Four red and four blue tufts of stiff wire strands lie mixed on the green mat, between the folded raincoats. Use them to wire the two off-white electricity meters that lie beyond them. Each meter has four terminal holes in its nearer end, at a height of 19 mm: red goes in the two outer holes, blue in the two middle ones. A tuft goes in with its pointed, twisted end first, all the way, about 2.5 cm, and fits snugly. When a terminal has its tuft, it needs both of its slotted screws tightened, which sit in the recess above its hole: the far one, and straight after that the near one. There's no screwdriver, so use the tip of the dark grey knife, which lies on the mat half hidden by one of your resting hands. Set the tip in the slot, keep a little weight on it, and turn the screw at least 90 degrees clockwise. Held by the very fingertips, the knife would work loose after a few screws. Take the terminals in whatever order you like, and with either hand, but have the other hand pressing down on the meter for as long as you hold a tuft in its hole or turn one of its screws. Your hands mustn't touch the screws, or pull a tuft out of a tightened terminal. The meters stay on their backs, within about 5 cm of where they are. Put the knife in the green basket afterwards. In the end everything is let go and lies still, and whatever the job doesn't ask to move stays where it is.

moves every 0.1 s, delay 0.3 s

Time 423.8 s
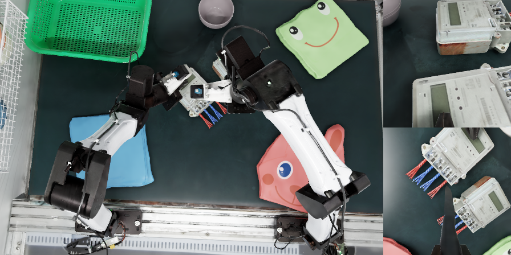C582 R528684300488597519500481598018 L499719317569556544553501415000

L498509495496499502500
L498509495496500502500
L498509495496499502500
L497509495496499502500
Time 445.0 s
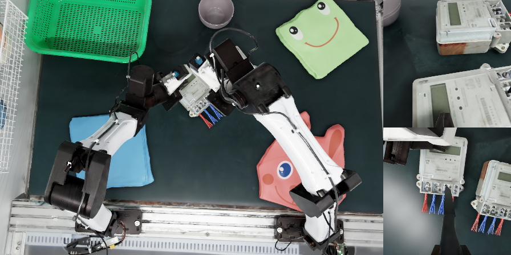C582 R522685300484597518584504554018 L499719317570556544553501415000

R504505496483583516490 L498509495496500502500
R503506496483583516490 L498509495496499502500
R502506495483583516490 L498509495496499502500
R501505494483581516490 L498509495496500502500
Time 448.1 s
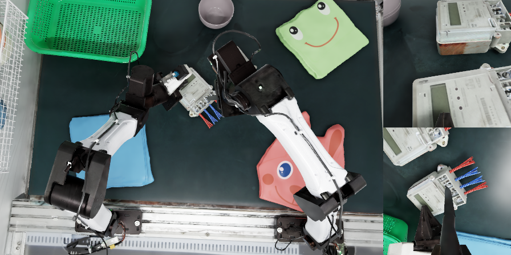C582 R524685298482597518514521403018 L499719317570556544553501415000

R505471493506494502490 L497509495496499502500
R505471494507489501490 L498509495496499502500
R504473496510473497490 L498509495496500502500
R503476499513460495490 L497509495496500502500
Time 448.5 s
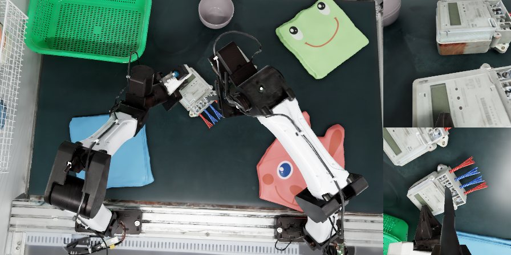C582 R524685297482597518515521403018 L499719317570556544553501415000

R502476501516444491490 L497509495496499502500
R502476503519432489490 L498509495496500502500
R502476503521424487490 L498509495496500502500
R501476505522420487490 L498509495496500502500
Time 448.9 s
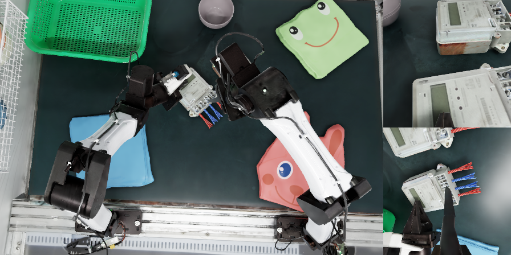C582 R525684296482597517545523414018 L499719317570556544553501415000

R500476505522418486490 L498509495496500502500
R500476505523417486490 L498509495496499502500
R499476505523416486490 L498509495496499502500
R498476506523415486490 L498509495496500502500
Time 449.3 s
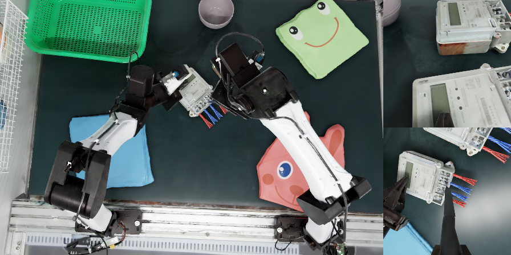C582 R525684296484597516593521470018 L499719317570556544553501415000

R497477505523415486490 L497509495496499502500
R496477505523414486490 L497509495496499502500
R496479504523414486490 L498509495496500502500
R495480503522414486490 L497509495496500502500
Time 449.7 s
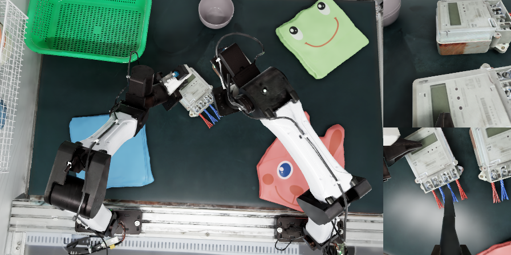C582 R526684296485598516587506549018 L499719317570556544553501415000

R494481502522414486490 L498509495496500502500
R494482501521414486490 L498509495496500502500
R494482500519421487490 L498509495496499502500
R494483500518429489490 L498509495496499502500
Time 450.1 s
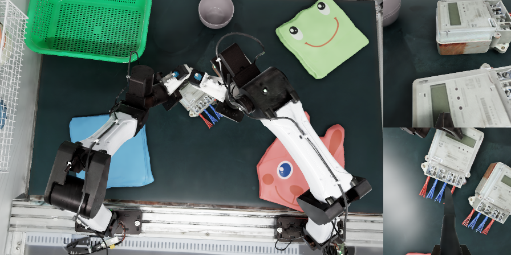C582 R525684296486598517513485598018 L499719317570556544553501415000

R495483500515446493490 L498509495496500502500
R495484501512460496490 L497509495496499502500
R496487502508475499490 L497509495496499502500
R495489505506485501490 L498509495496500502500
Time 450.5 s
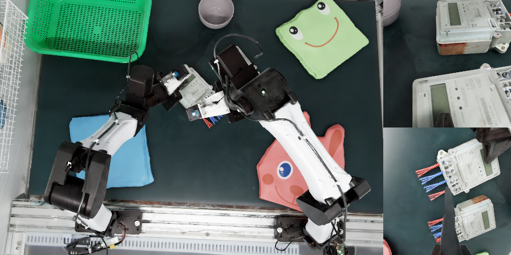C582 R524684295486597518454478586018 L499719317570556544553501415000

R494492506504492502490 L497509495496500502500
R493494507503495502490 L498509495496500502500
R492495507503497503490 L498509495496500502500
R492495507503498503490 L498509495496500502500
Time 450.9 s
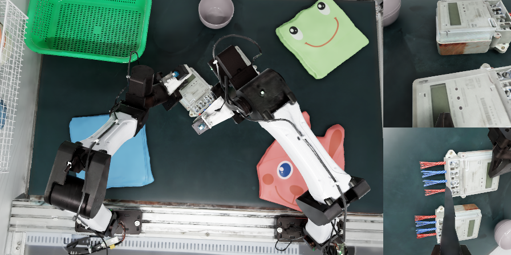C582 R524684295486597518438477575018 L499719317570556544553501415000

R493493506503498503490 L498509495496499502500
R494493506503498503490 L498509495496499502500
R494492506503498503490 L498509495496500502500
R494490505503498504490 L497509495496499502500
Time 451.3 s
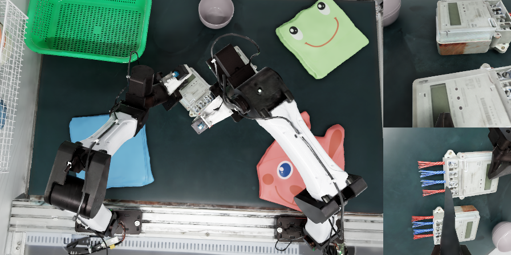C582 R524685296486597518437478574018 L499719317570556544553501415000

R494489505504498504490 L497509495496499502500
R494489505504499504490 L498509495496500502500
R495490504503499503490 L497509495496500502500
R496491502502499503490 L498509495496500502500
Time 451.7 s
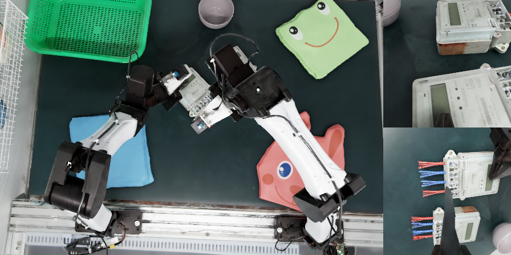C582 R523686296486597517436478574018 L499719317570556544553501415000

R498495501 L498509495496500502500
L498509495496499502500
R500502498 L498509495496499502500
R500502499 L498509495496500502500
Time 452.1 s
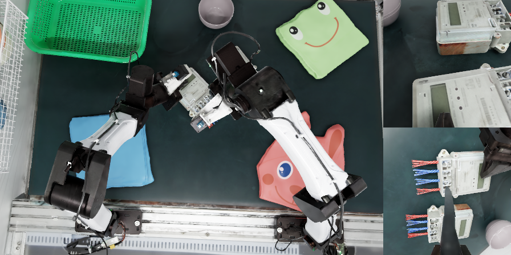C582 R522683297484597520436474572018 L499719317570556544553501415000

R500502499 L497509495496499502500
L497509495496499502500
R501502499 L498509495496500502500
R501502499 L497509495496499502500
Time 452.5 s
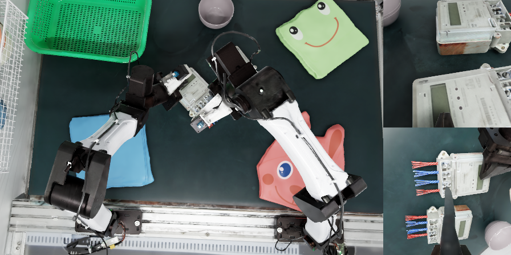C582 R522683297483597520436474572018 L499719317570556544553501415000

R501502500 L497509495496499502500
L498509495496500502500
L497509495496500502500
L497509495496500502500
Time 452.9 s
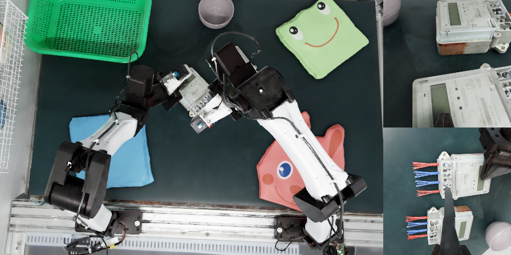C582 R522683297483597519436474572018 L499719317570556544553501415000

R500504501 L498509495496500502500
R499507502499501499490 L498509495496500502500
R499506502 L498509495496500502500
R499503503 L498509495496499502500
R499503503 L498509495496500502500
R498503503 L498509495496500502500
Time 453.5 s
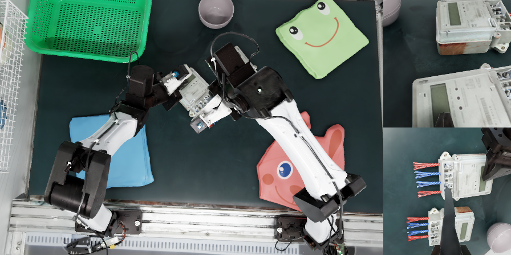C582 R522684297484597519436475573018 L499719317570556544553501415000

R499503503 L498509495496500502500
R499503503 L498509495496499502500
R499503502 L498509495496499502500
R500502501 L498509495496499502500
L497509495496499502500
L497509495496499502500
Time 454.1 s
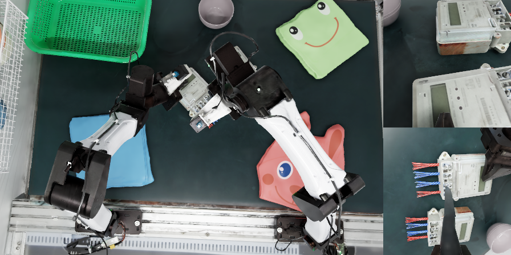C582 R522685297484597519436475573018 L499719317570556544553501415000

L497509495496499502500
L497509495496499502500
L497509495496499502500
R500501501 L497509495496499502500
R500503501 L497509495496499502500
R500503501499504500490 L497509495496499502500
R500503501498509501490 L497509495496499502500
R500504501496520503490 L497509495496500502500
R500504502494530505490 L497509495496499502500
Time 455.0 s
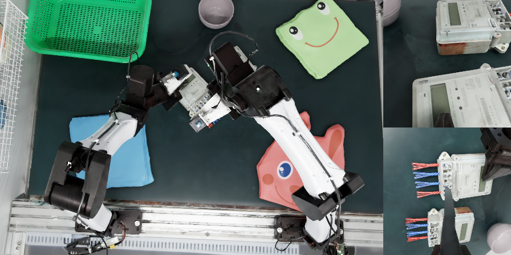C582 R522685297484597519438475574018 L499719317570556544553501415000

R500504502492538507490 L498509495496500502500
R501504503491543508490 L498509495496500502500
R501504503491545508490 L498509495496500502500
R501504502491547509490 L498509495496500502500
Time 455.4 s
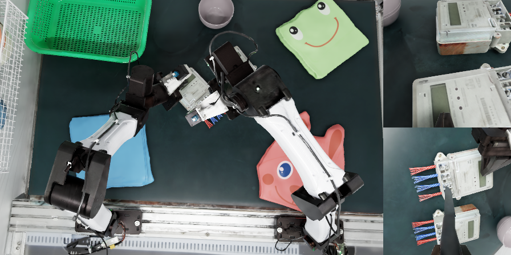C582 R522685298484597519456476587018 L499719317570556544553501415000

R501505502491547509490 L498509495496499502500
R502505502490548509490 L498509495496499502500
R502505502490548509490 L498509495496499502500
R503505501490548510490 L497509495496499502500
